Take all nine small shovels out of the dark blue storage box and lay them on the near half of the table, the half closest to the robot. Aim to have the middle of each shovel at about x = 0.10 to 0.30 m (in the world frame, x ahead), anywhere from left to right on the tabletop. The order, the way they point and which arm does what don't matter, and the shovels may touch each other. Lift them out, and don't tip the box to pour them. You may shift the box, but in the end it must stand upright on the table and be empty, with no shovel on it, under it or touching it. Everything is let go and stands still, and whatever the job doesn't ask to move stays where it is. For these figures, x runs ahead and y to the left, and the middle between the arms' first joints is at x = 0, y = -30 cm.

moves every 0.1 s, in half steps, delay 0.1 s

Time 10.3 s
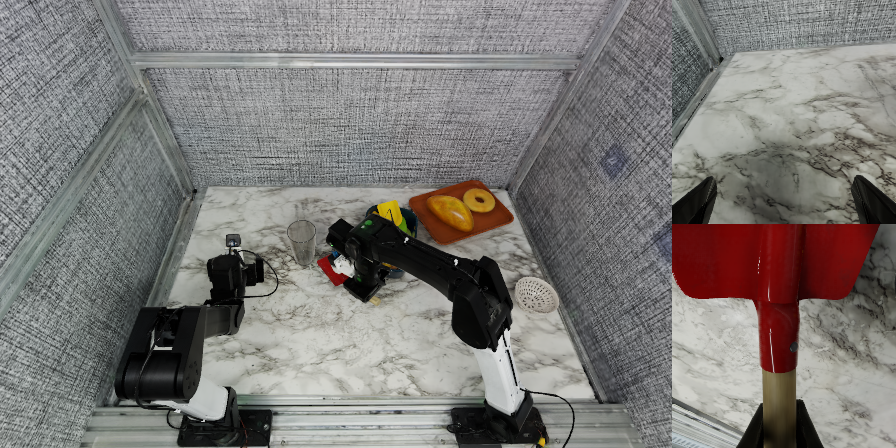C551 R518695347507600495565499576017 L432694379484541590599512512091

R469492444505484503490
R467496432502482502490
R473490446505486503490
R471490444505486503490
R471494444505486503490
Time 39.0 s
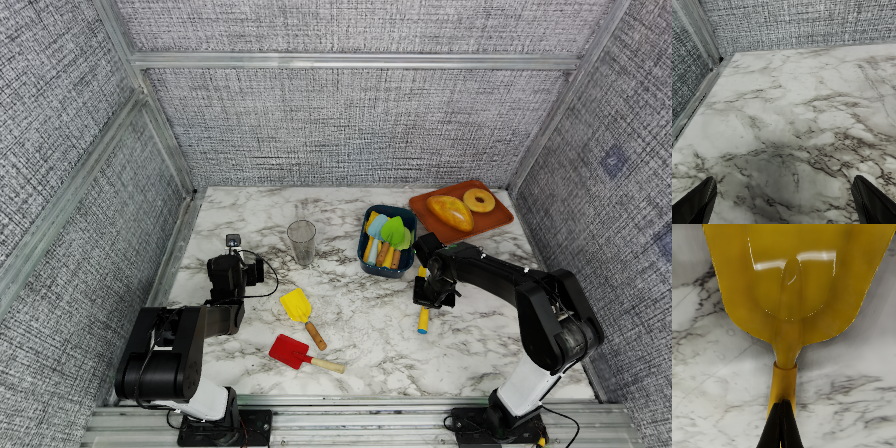C551 R562711351499600504598501479000 L432694379484541590599512512091

hold
hold
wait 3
R500500498500498500540
R500498500500500500540
R500498500500500500528
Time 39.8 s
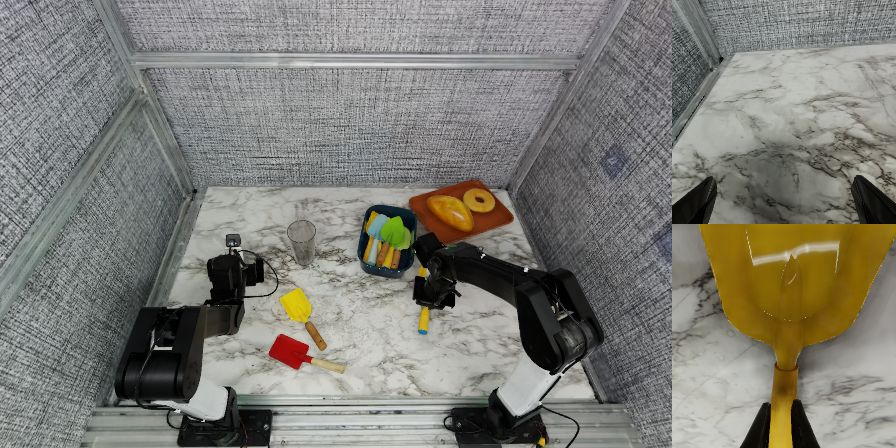C551 R562711351499600504598501478026 L432694379484541590599512512091

hold
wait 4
R500506500
R500512500500504500500
R500518500
R502524500498508498500
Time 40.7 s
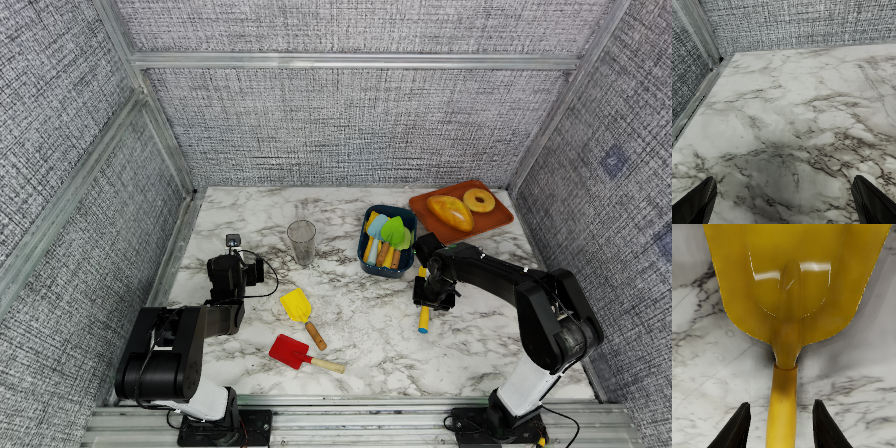C551 R562711351499600504598501478042 L432694379484541590599512512091

R502524500498508498500
R500524500498508498500
R500516500
R502510500
R502506500
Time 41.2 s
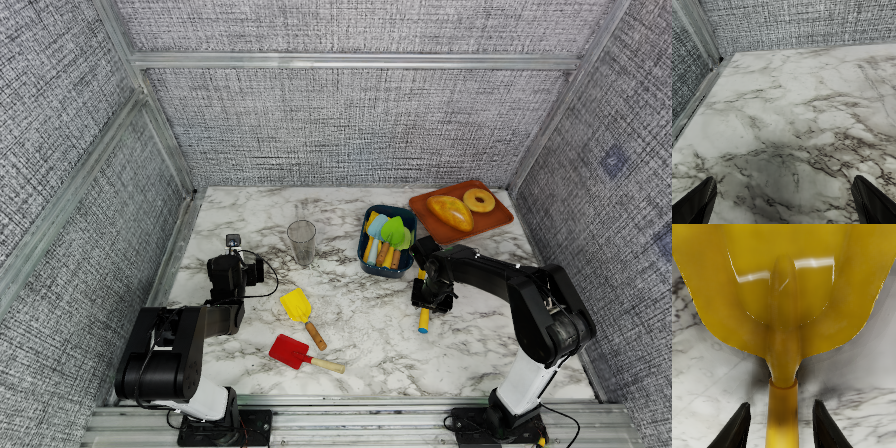C551 R562715351500600502597501474042 L432694379484541590599512512091

R502504500
R502504498
R504504497
R504504497
R502502498
hold
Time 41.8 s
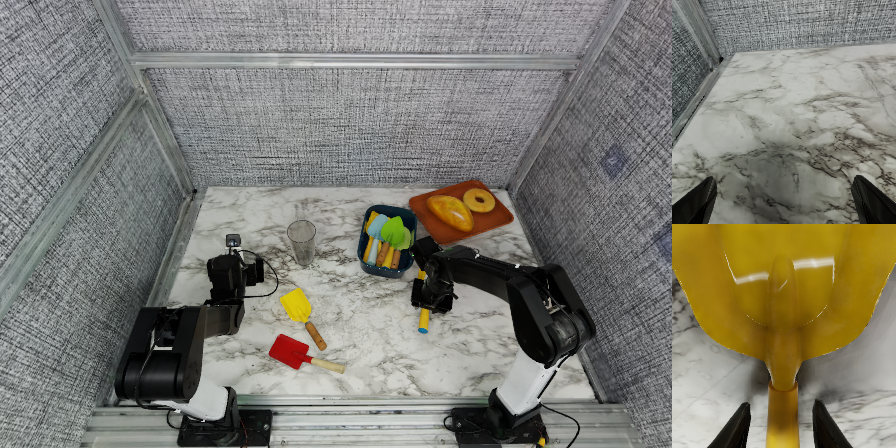C551 R562715351500600503596501474042 L432694379484541590599512512091

R502502500500500500460
R502500500500500500460
R502500500500500500480
R500500500500500500481
R500500500500500500481
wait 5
R503466495500502500490
R508434489500504500490
R524430464500510500490
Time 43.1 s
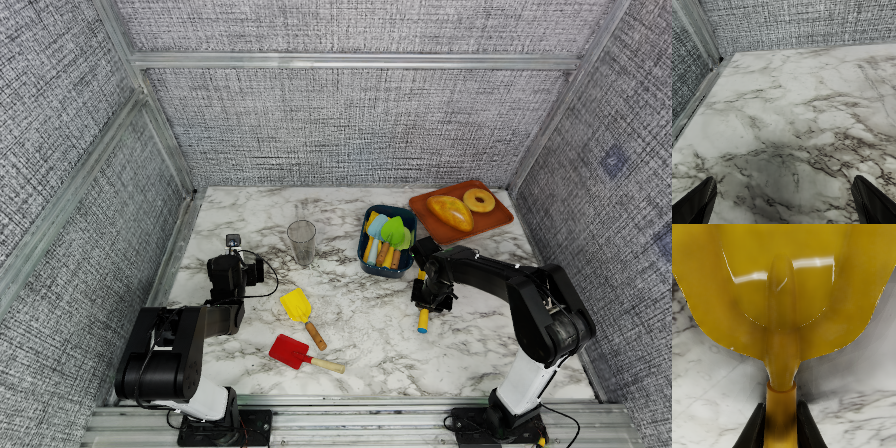C551 R563715350500600502596500473020 L432694379484541590599512512091

R534430448504514501490
R544446436504518501490
R548496433500520500490
R541534443498522498490
R525536468500516500490
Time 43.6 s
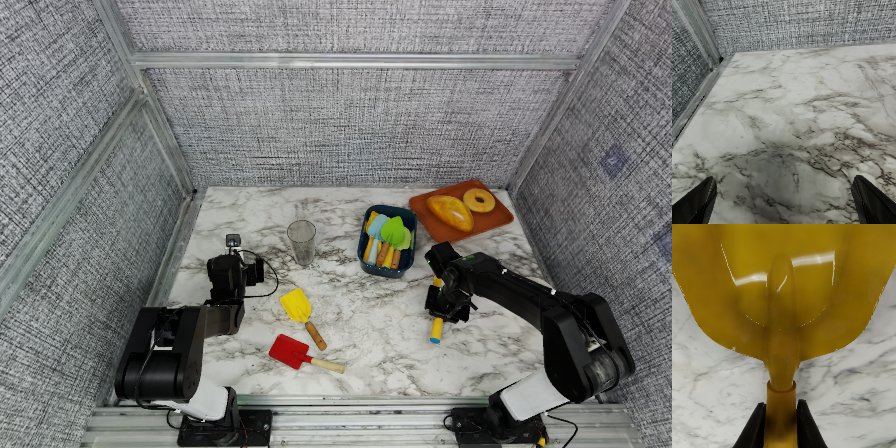C551 R570709339500600501594500466020 L432694379484541590599512512091

R510528496506510501490
R497516521513506504490
R494510523513504504490
R497506517509502503490
R498500514506502501514
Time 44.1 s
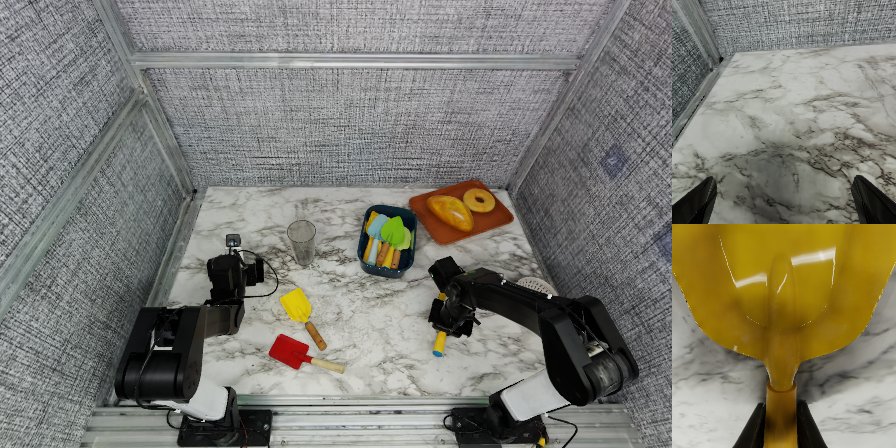C551 R572715335501600500592499461020 L432694379484541590599512512091

R500500510504502501513
R501500508504502499511
R503500504
hold
hold
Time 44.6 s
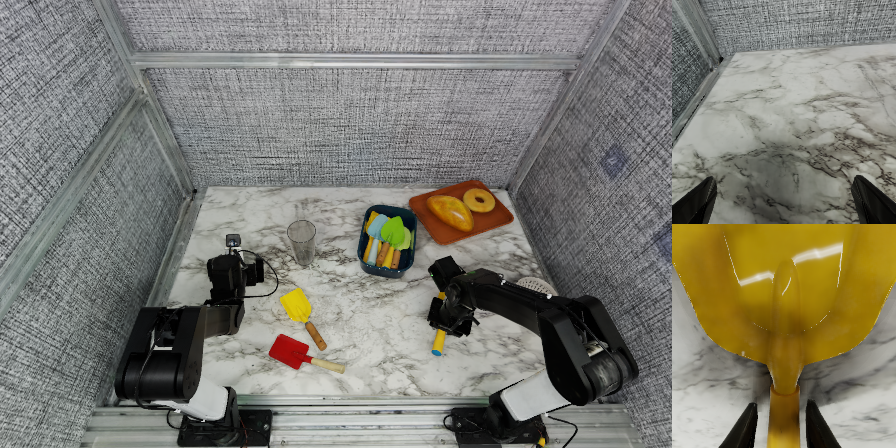C551 R571716336500600503592501461032 L432694379484541590599512512091

R502454502
R502410502
R488374524504500501500
R477358544509500505500
R468402552
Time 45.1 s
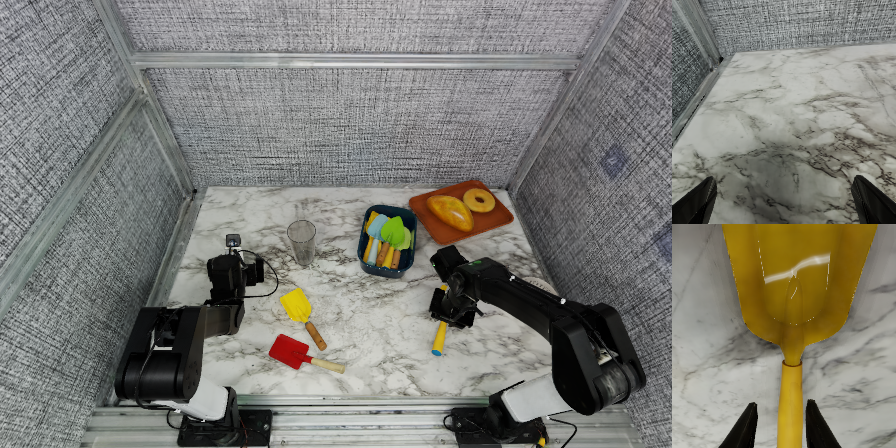C551 R570704340499600506592503460032 L432694379484541590599512512091

R465448548
R462486551492500499500
R469498535494498499500
R463490545
R456484556503498504500
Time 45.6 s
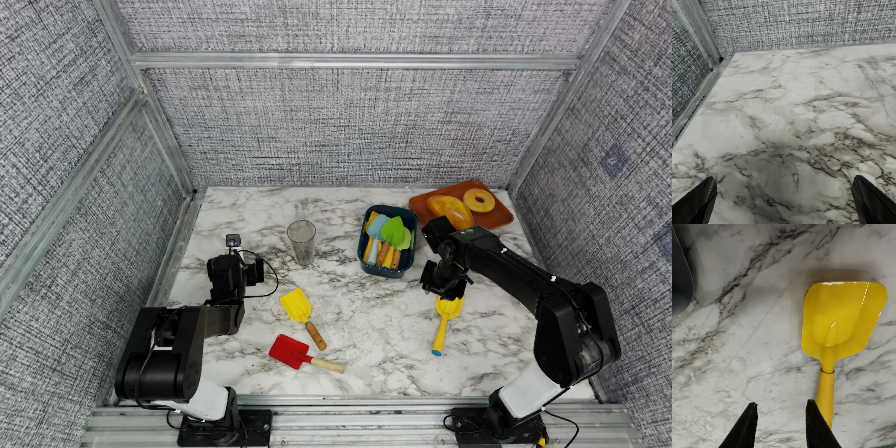C551 R565696352499600506591503459032 L432694379484541590599512512091

R447486573505498503500
R456490556
R458482553
R456474556503498504500
R449466571505498503500
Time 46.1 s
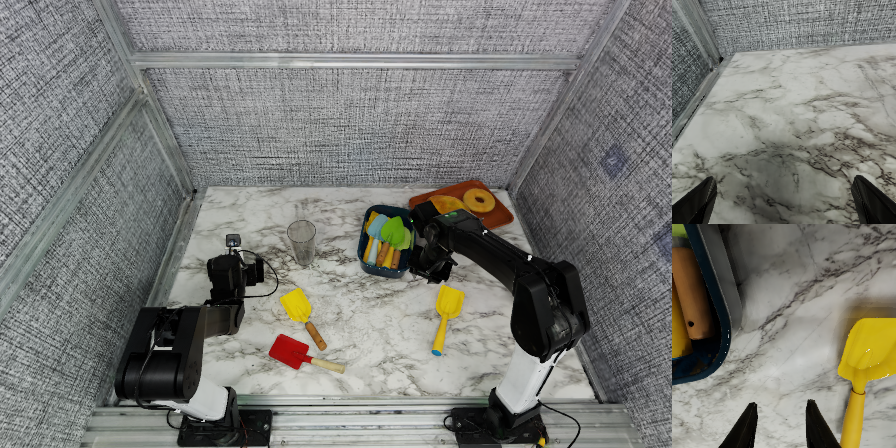C551 R558695365498600508591505459032 L432694379484541590599512512091

R459476549
R454462552500496502500
R447444563498496502500
R441434574
R447440561500496502500
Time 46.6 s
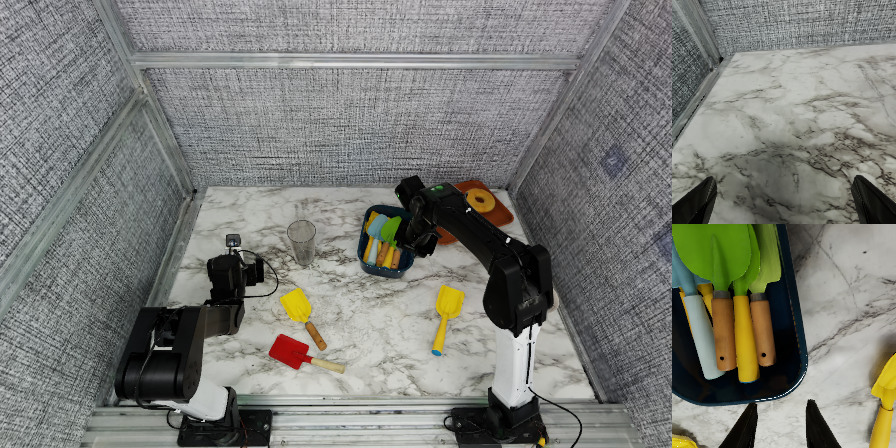C551 R548687382495599513591510459032 L432694379484541590599512512091

R472470513492498499500
R489492484488498498500
R497504472487498496500
R495502481491498497500
R490500489
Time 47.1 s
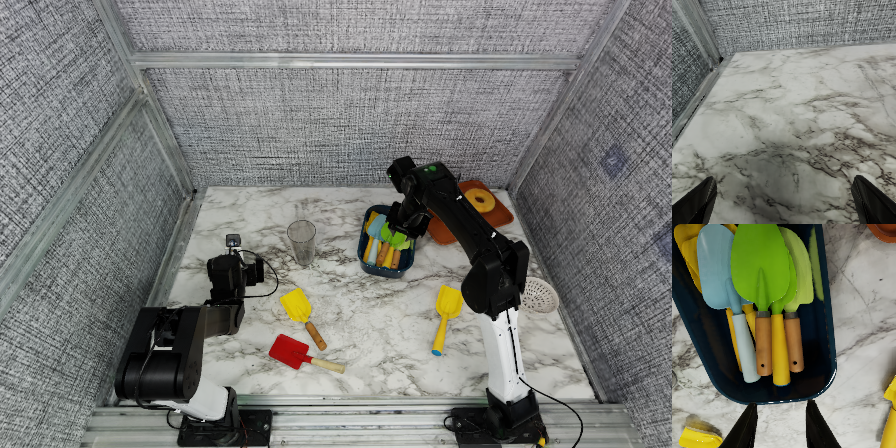C551 R545681388495599513591510459032 L432694379484541590599512512091

R489500494
R489500496
R491498497
R496498499
hold
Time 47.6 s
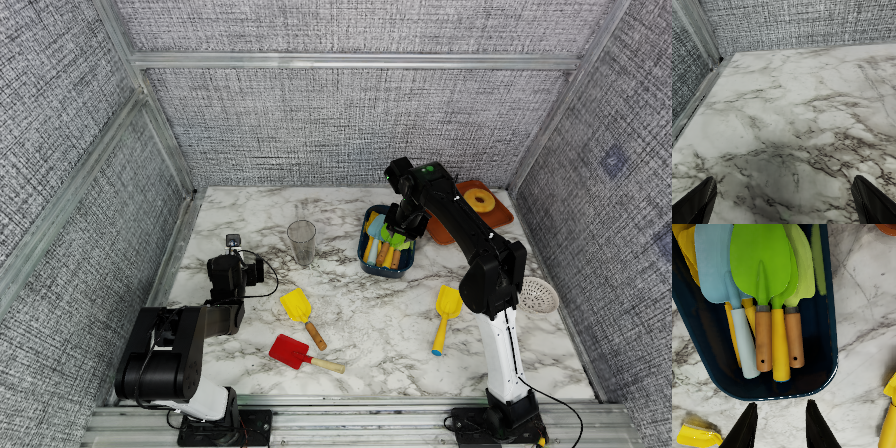C551 R544681387496599512591509460032 L432694379484541590599512512091

hold
hold
R492526511500498502492
R484552525500496502492
R477576534
R474594539498494500500
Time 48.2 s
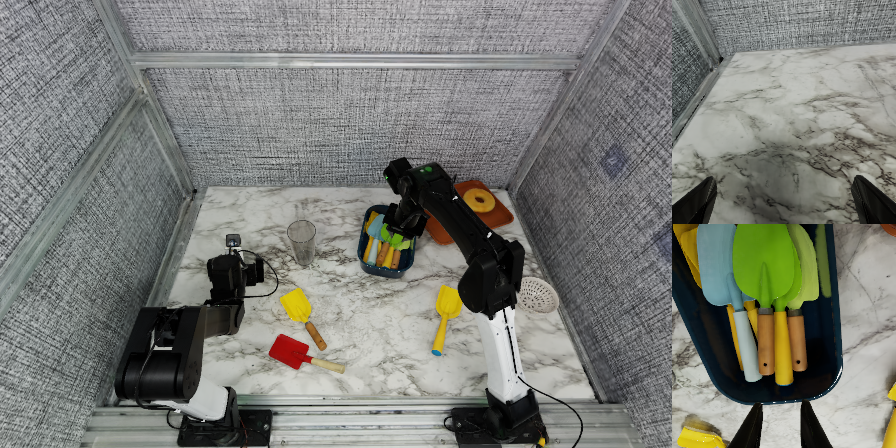C551 R543684388495599512591509460025 L432694379484541590599512512091

R474598537500494500500
R475586534502492502500
R480562528504494501500
R486550525505494503500
R489546518504494501500
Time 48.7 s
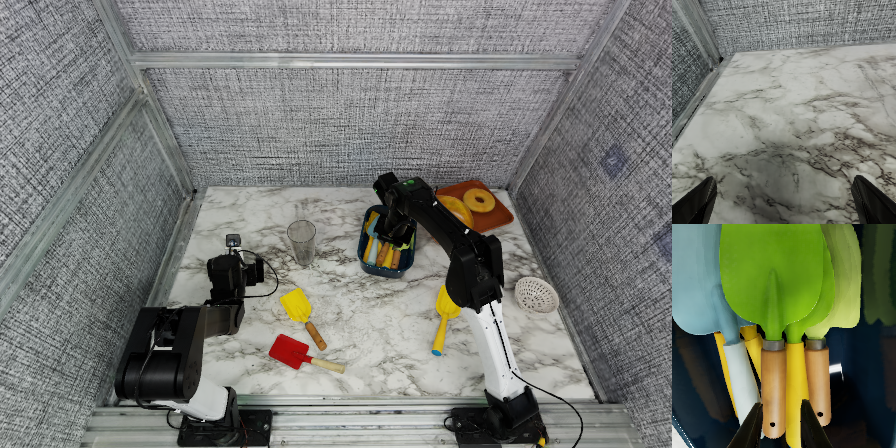C551 R539700394496599510592508461025 L432694379484541590599512512091

R492546513502494502500
R494546511
R493542509
R495536507
R495530505
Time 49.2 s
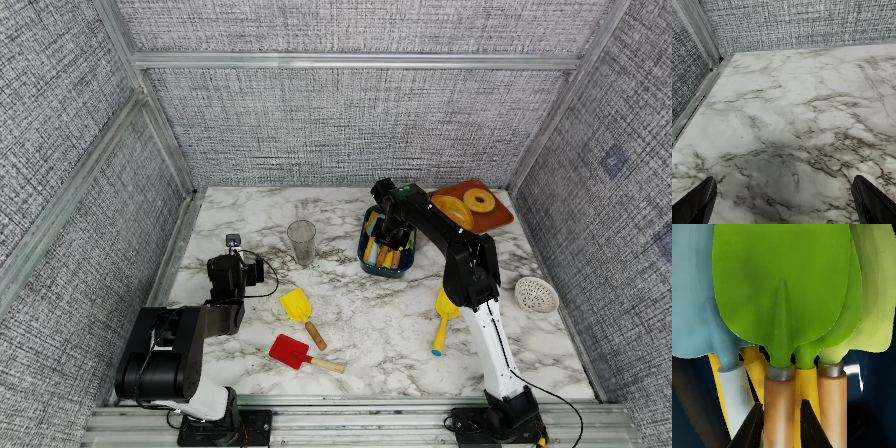C551 R538707396495599511592508462025 L432694379484541590599512512091

R496530503
R498534500
R498536500
R500532498
R500526498
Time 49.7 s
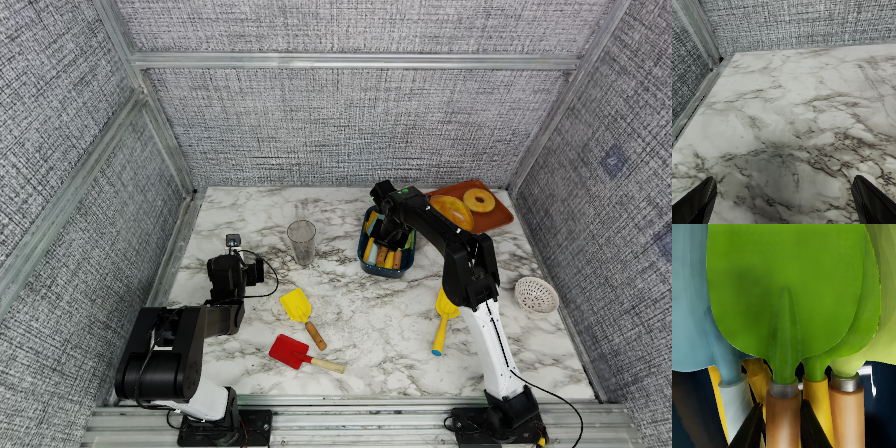C551 R537710397495599512592510462025 L432694379484541590599512512091

R499522496
R500520498
R500520498
R500520498
R500518498498496498476
R500518498498498498476
R501518496498498498480
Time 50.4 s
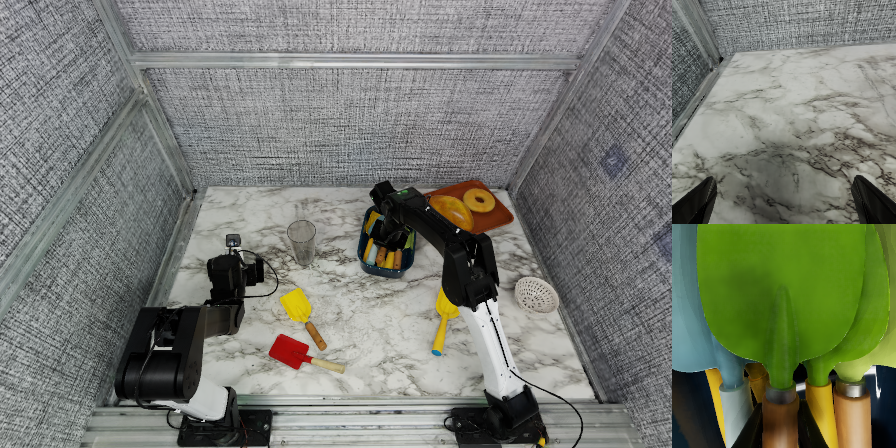C551 R537710397494599512593510463021 L432694379484541590599512512091

R501518496498498498480
R501518496498498498480
R503518495
R503518495
R501518496
R501518496
R503518495
R503518495
R503518495
R501518496
R501482496
R503446495
R507402491502502502490
R510362486509504505490
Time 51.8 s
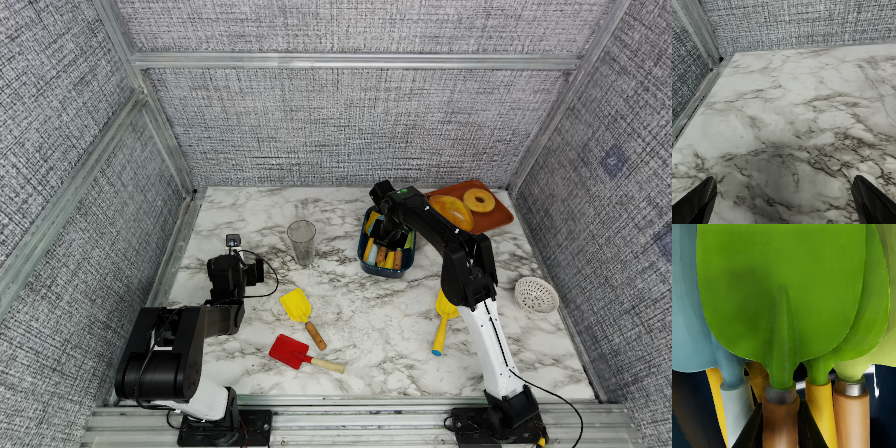C551 R537709397495599511593509464021 L432694379484541590599512512091

R530352459504512501490
R528366461507512503490
R542356447502520502490
R553390437504522501490
R564426423502524500490
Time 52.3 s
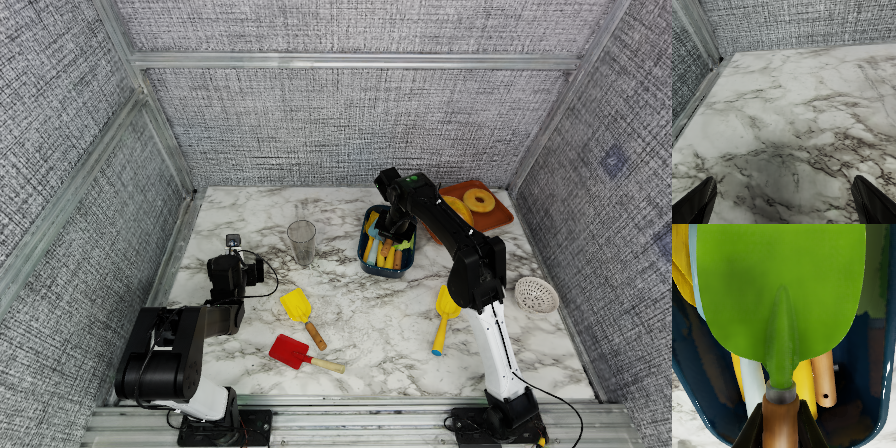C551 R540694392495599511591509460021 L432694379484541590599512512091

R569448416504524499490
R550448459511520502490
R545454475519520505490
R548462474519520505490
R559474450517522503490
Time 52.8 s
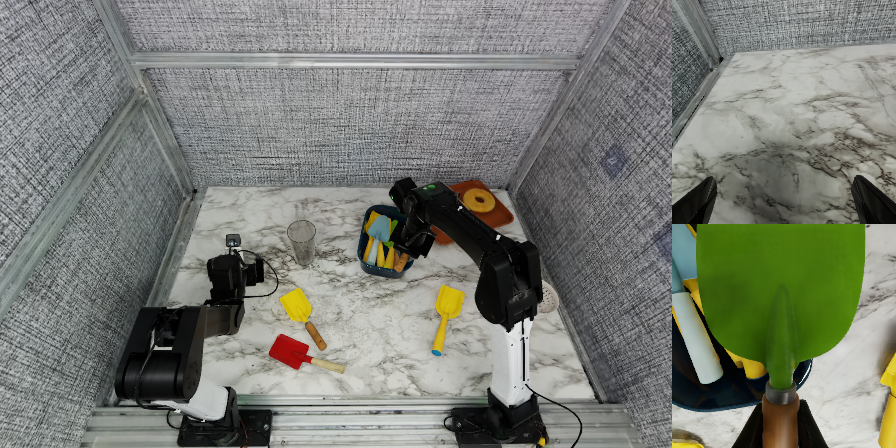C551 R549692376498600505587504451021 L432694379484541590599512512091

R546462470517520503490
R543462475521520505490
R546468472521520503490
R559478452516524501490
R548470470516520501490
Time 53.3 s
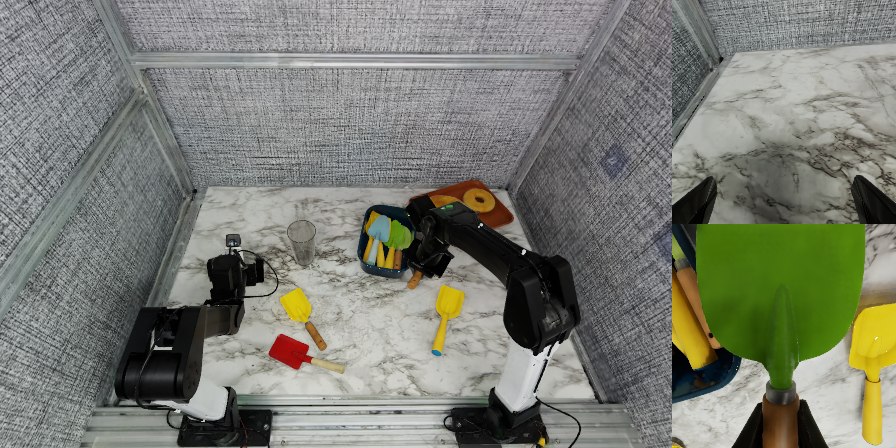C551 R558694363498600505583504444021 L432694379484541590599512512091

R546470472516520501490
R549476468518520501490
R561484450514522500490
R549478466514520500490
R548478470514520500490
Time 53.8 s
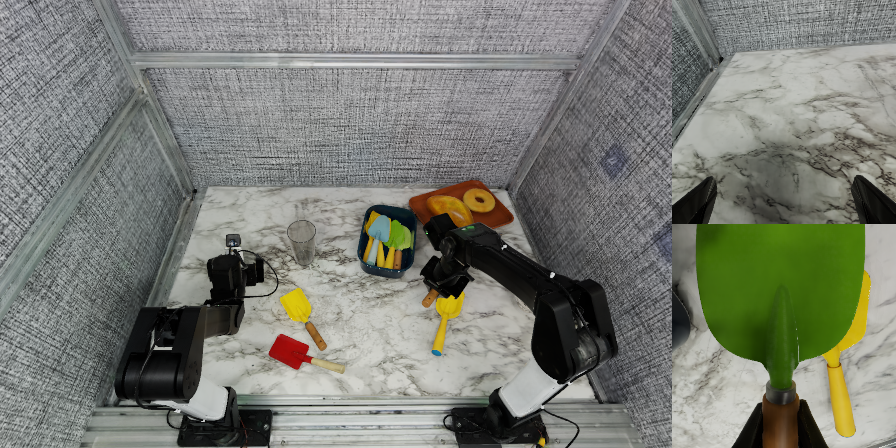C551 R567696352498600506577505436021 L432694379484541590599512512091

R549484466516520499490
R562492445512522498490
R549484462512518498490
R547484464514518498490
R550490457512518496490
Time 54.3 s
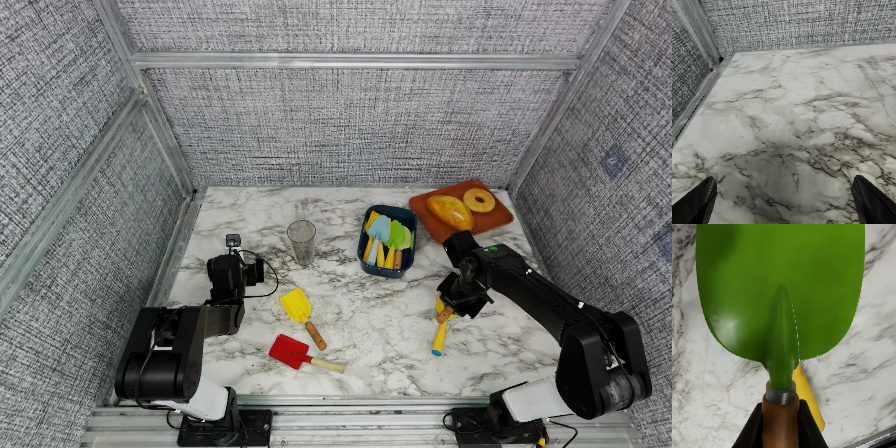C551 R575698342498600508570507429021 L432694379484541590599512512091

R563496441510522496490
R550490459510518496490
R548494460510518496490
R551502451508518497490
R561510437508522497490
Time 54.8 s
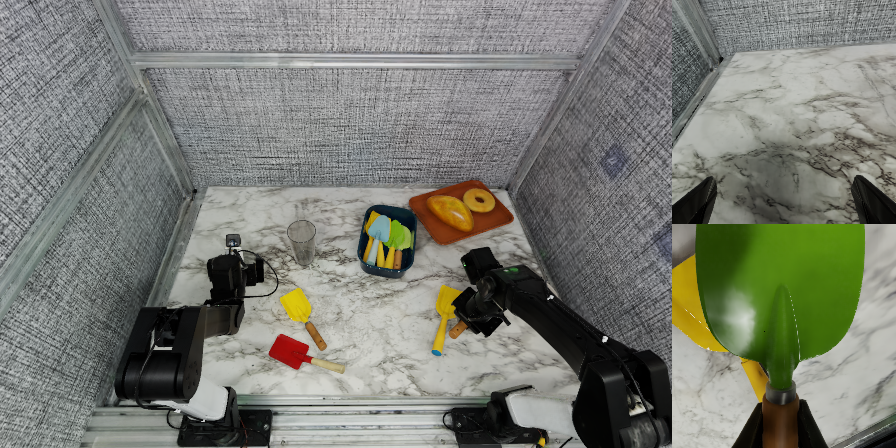C551 R583700332499600509563508423021 L432694379484541590599512512091

R546500456508516497490
R537516464508514497490
R535534466505514495490
R535540468505514495490
R526534486510510496490
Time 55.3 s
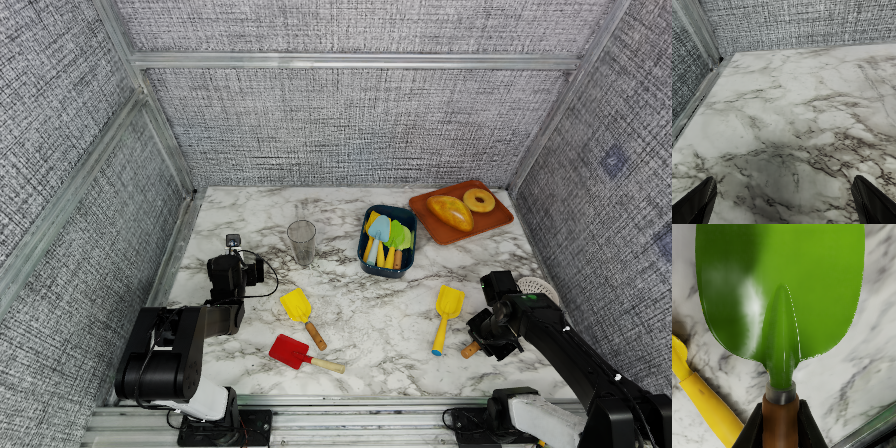C551 R590707321500600508554506416021 L432694379484541590599512512091

R516530510514504496490
R511524518514502496490
R509518521514502496490
R509506521512502496514
R509498517512502496514
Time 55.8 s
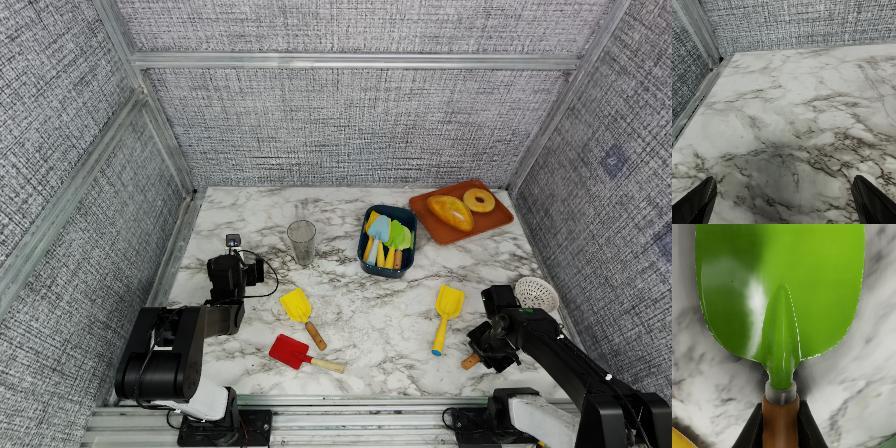C551 R592715318501600508552506415021 L432694379484541590599512512091

R508492515510502496512
R509492509508502497500
R509492507506502497500
R509492505506502497500
R507450505506500497500
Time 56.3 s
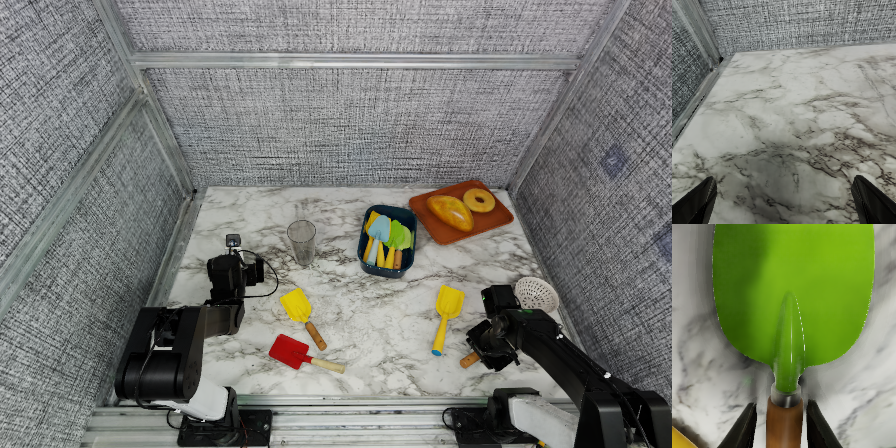C551 R592715320501599510552508415033 L432694379484541590599512512091

R507408503506496497500
R491376520504488497500
R478370528502480498500
R461414533495480497500
R449458537491480497500
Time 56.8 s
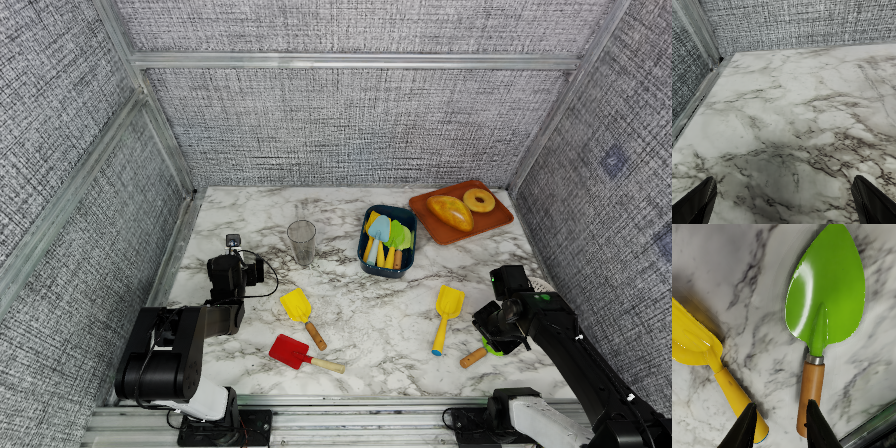C551 R590697327501598518557515419033 L432694379484541590599512512091

R446486543489482498500
R465490534496492499500
R463486547502494500500
R457486558506492501500
R441488576506488501500
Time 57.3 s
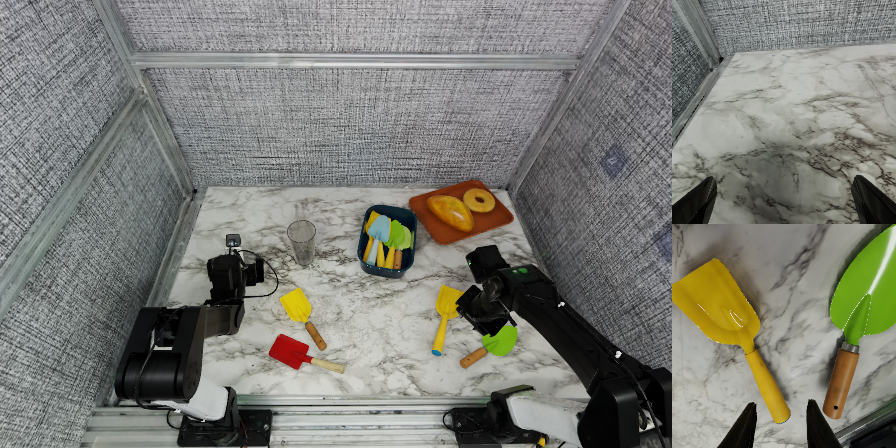C551 R582694333500599512567509426033 L432694379484541590599512512091

R455488562506492501500
R456488564509492503500
R452486567509492503500
R439488577506488501500
R451490561507490503500
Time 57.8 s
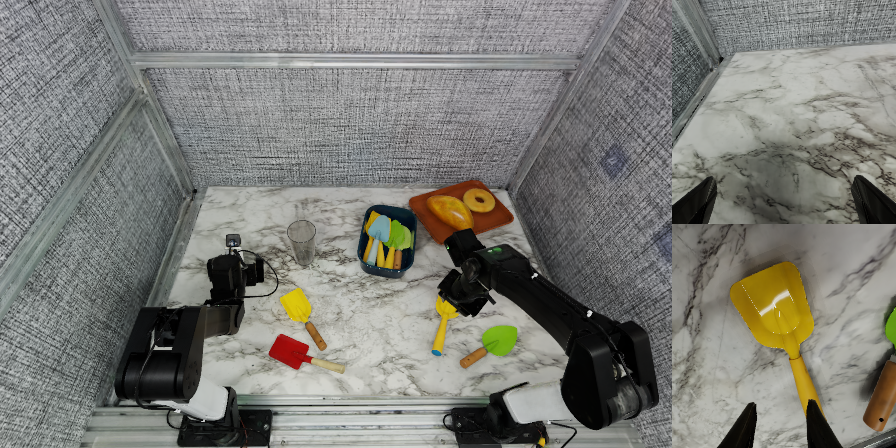C551 R573694345499599513573510432033 L432694379484541590599512512091

R453490560507490503500
R451490561507488503500
R437490573504484501500
R448492555504486501500
R450492555504486501500
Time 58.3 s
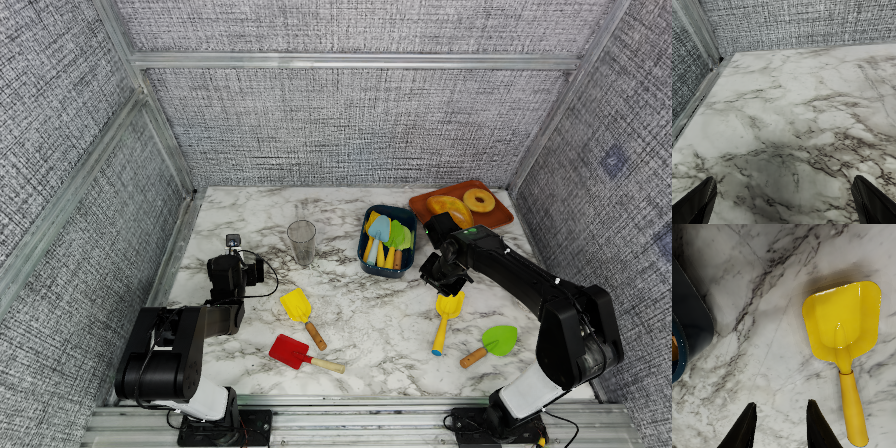C551 R563694357497599515577512438033 L432694379484541590599512512091

R448492557504486501500
R437492571503482504500
R451496548502486502500
R452488544500486502500
R449480545498484502500
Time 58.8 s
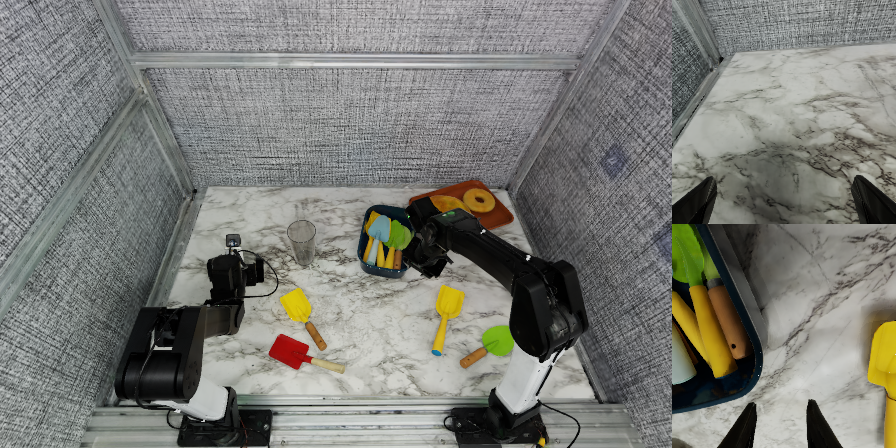C551 R555694369496598517582513444033 L432694379484541590599512512091

R435474563501480504500
R448484543498484502500
R444472540496482503500
R435456551494478501500
R429446560496476503500
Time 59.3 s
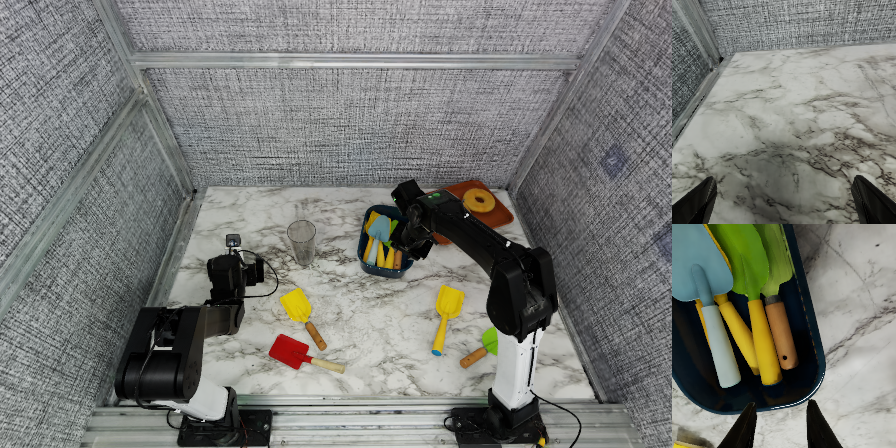C551 R546689382493598519586515452033 L432694379484541590599512512091

R435452547494476503500
R466480505488482498500
R485502482483488497500
R497514468483492497500
R494512477488496498500
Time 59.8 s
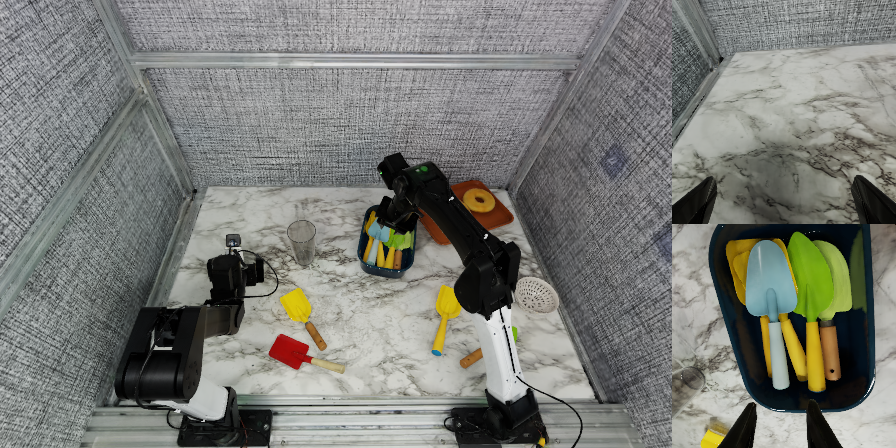C551 R537680392490597521591517461033 L432694379484541590599512512091

R490510485492496501500
R488508490494496501500
R487506494
R489504498
R494502499
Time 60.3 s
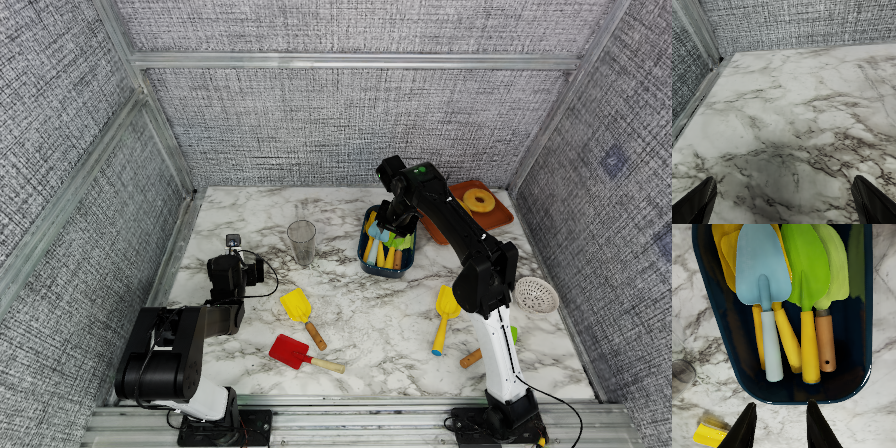C551 R536681390491598516591515462033 L432694379484541590599512512091

hold
hold
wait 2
R494524513502496500491
R488552526502490498491
R481578535501486496495
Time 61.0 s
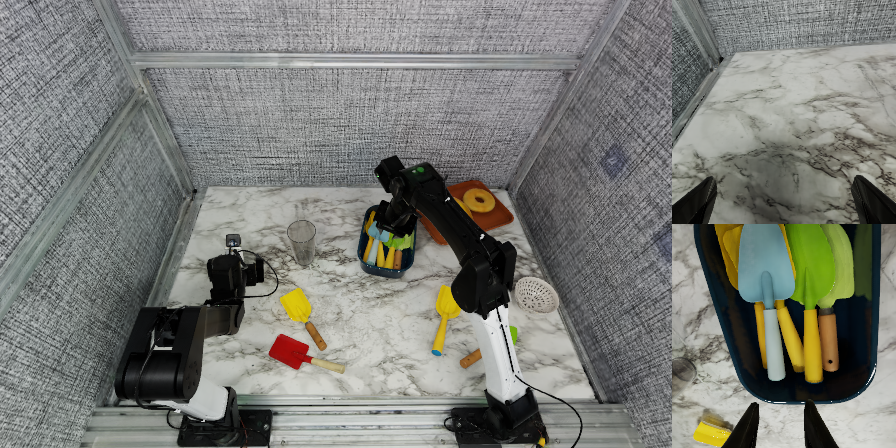C551 R536682390490598516592515463027 L432694379484541590599512512091

R486570529499488496500
R486574527499488496500
R484570529503486495500
R483576533503484495500
R486570527501486496500
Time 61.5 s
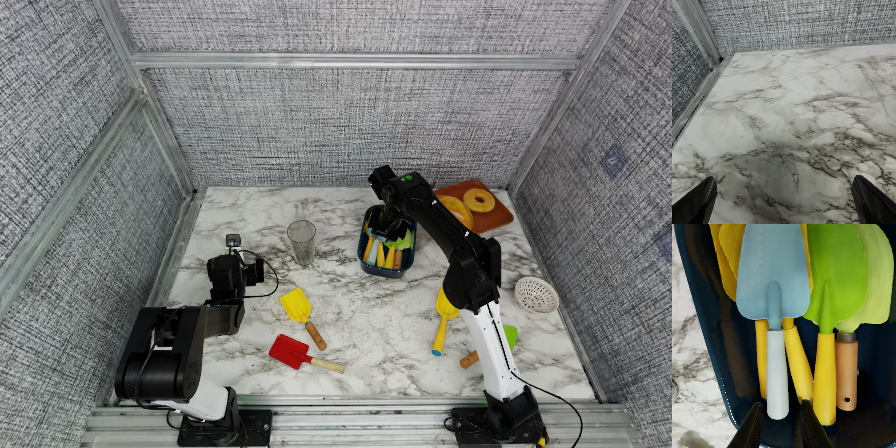C551 R533695395491598515595513471025 L432694379484541590599512512091

R489566520501490496500
R491550520504494497500
R491540518506494499500
R494542515504496497500
R498544511
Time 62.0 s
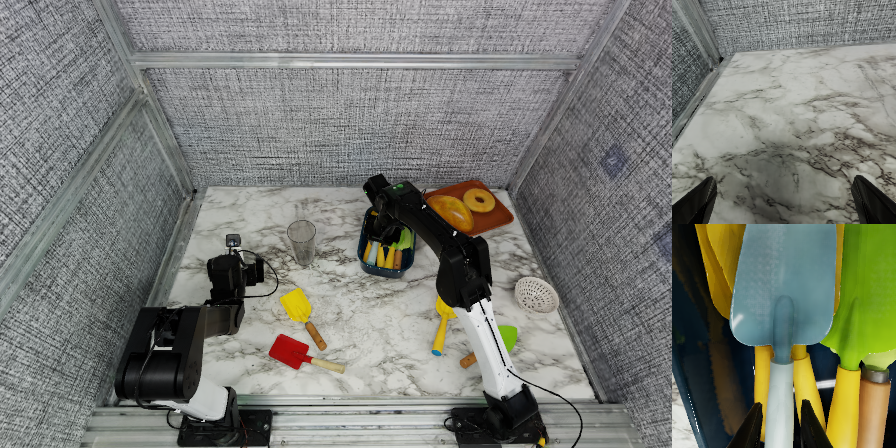C551 R531705399491599515596512476025 L432694379484541590599512512091

R497540509
R499536506
R499534506
R501534504
R501536504
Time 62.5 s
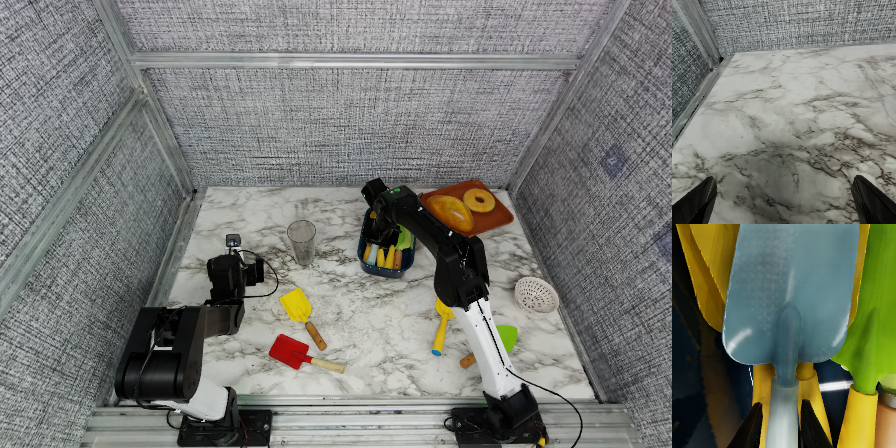C551 R530709400491598515596512477025 L432694379484541590599512512091

R502530502
R502526502
R502526502
R502526502
R502526502
R502526502
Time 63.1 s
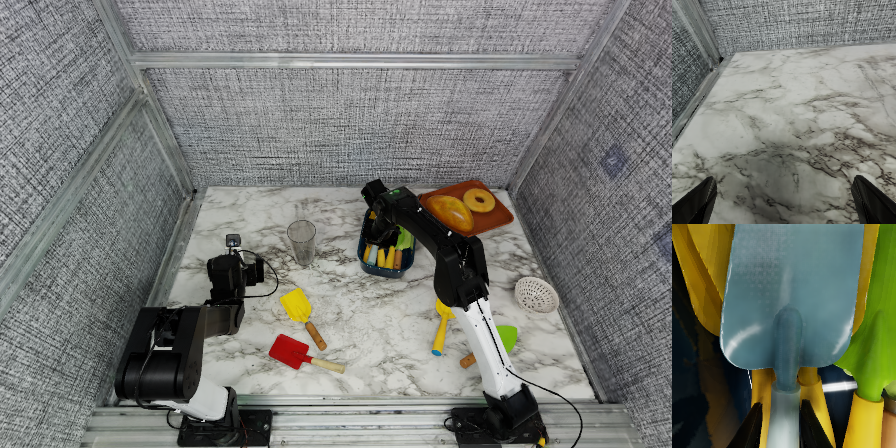C551 R530710400491598515596513477025 L432694379484541590599512512091

R502526502499498496475
R502526500499498496475
R503526495497500496481
R503526495497500496481
R505526495497500496481
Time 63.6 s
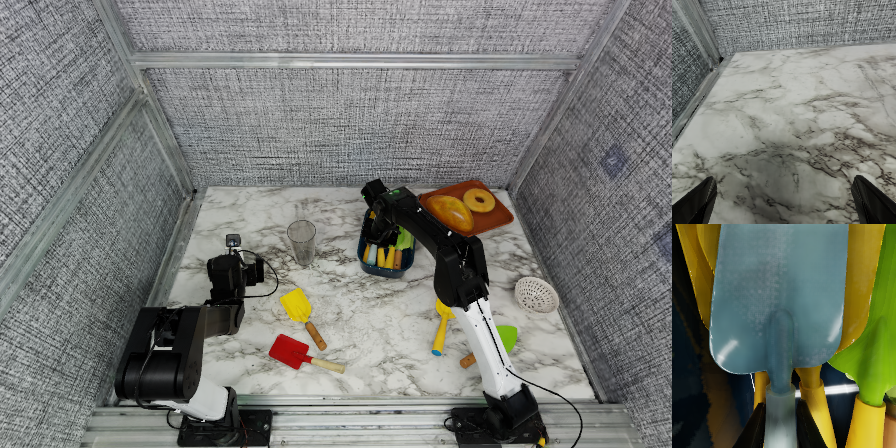C551 R530710401491598517597513477020 L432694379484541590599512512091

R503526495
R503526495
R503526495
R505526495
R505526495
R503526495
R503526495
R505526495
R503488495499500496490
R503450495502500498490
R503404495509498503490
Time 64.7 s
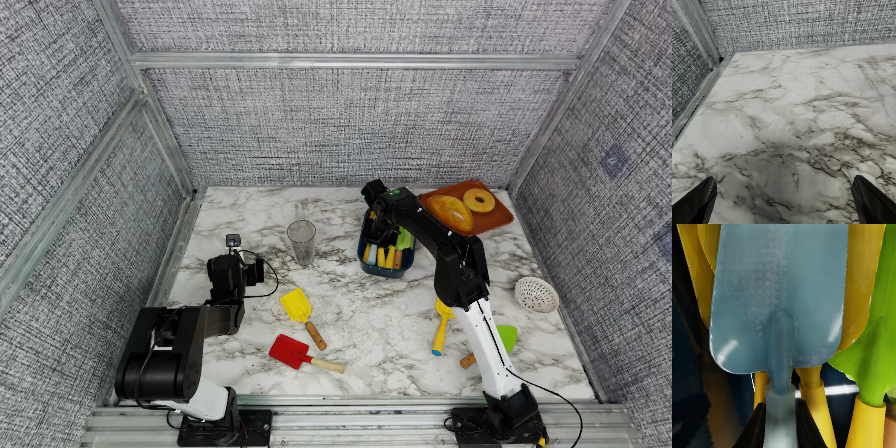C551 R530710401491598517597513478020 L432694379484541590599512512091

R501360496517498505490
R495342468517490505490
R493354471517490505490
R484344450515484506490
R481388432506482501490
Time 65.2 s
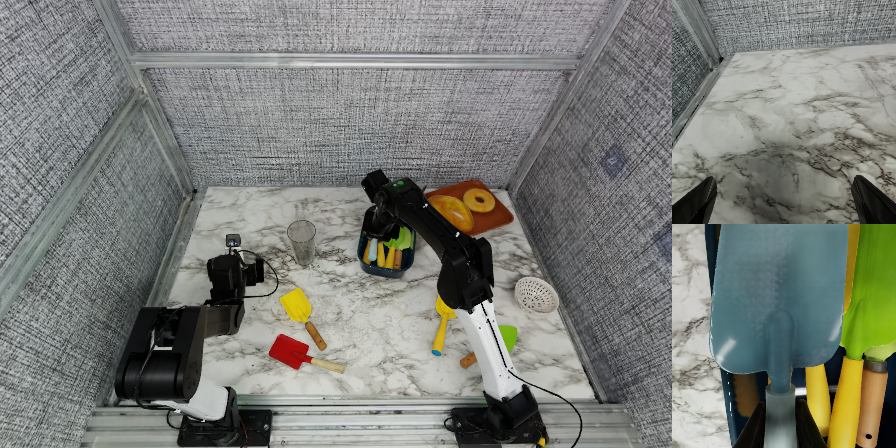C551 R528696398489597519597515482020 L432694379484541590599512512091

R480426414495482495490
R478452404489480492490
R488462423491486493490
R490468425495486497490
R490464425500484502490
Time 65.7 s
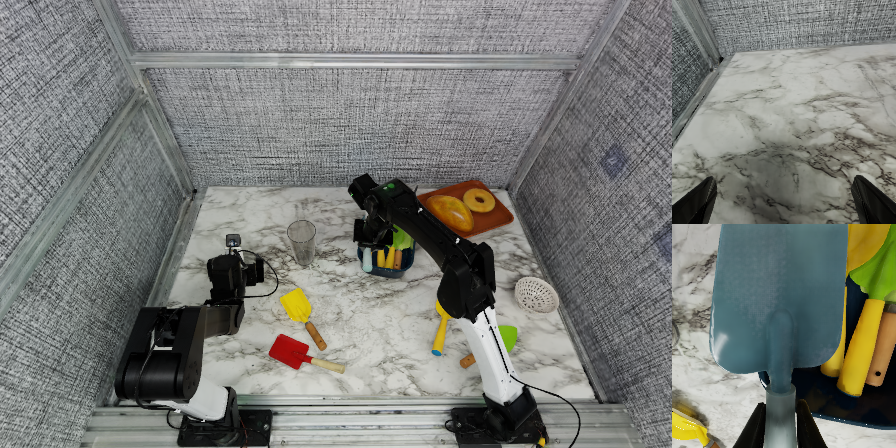C551 R522692383492599511599509494020 L432694379484541590599512512091

R481460420507482505490
R473450446512484510490
R463452449514482514490
R461460450512482514490
R461470435510480511490
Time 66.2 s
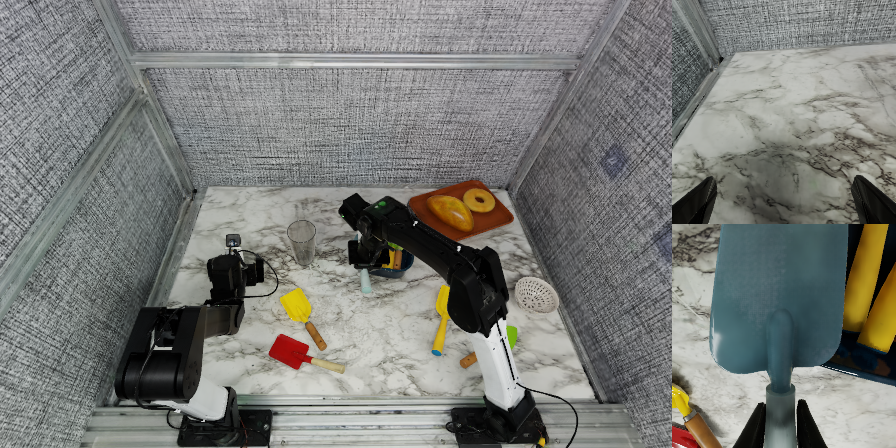C551 R519695368493600507600506505020 L432694379484541590599512512091

R463464449510484511490
R461464448510484513490
R461466446510484513490
R459468434508482513490
R463464449508484513490
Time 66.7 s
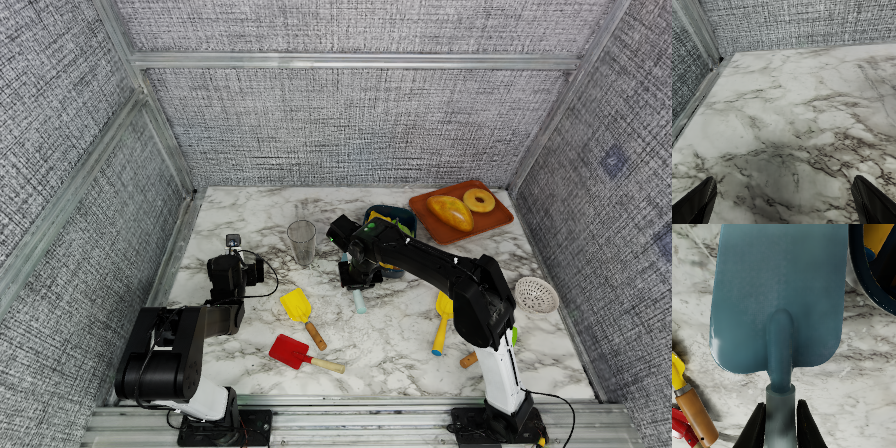C551 R512698355492600506598506518020 L432694379484541590599512512091

R459468450508484513490
R459474450508484513490
R456482438506482511490
R463476449506486511490
R468492463506490513490
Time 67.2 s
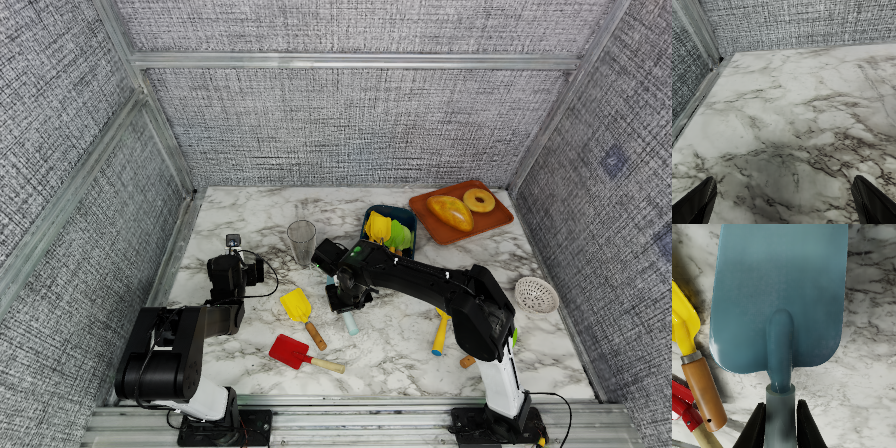C551 R505702343491599505595507531020 L432694379484541590599512512091

R475510474506494513490
R478518479506496513490
R480516491506500513490
R476514500507500515490
R479508507506502513490
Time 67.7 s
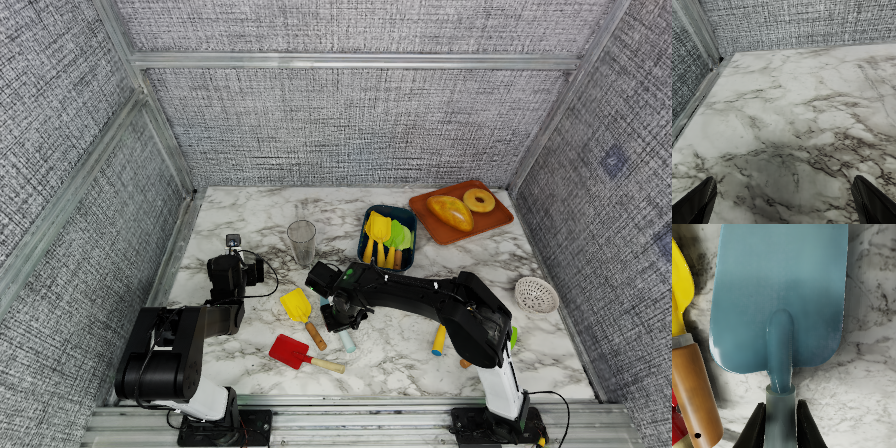C551 R502711336490599505593507537020 L432694379484541590599512512091

R485506508504504512490
R487498508503504508514
R493494505501504506512
R494492503501504504510
R496490503
